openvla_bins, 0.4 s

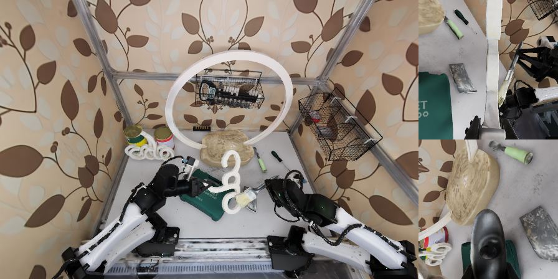R 258 193 745, -18 -18 97, 48 84 25, 25. L -8 182 704, 88 1 47, 47 -8 -88, 17. Camera 909, 4 -66 -75

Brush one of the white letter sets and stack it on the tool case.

134 50 144 121 137 134 57 127 126 130 130 126 127 0
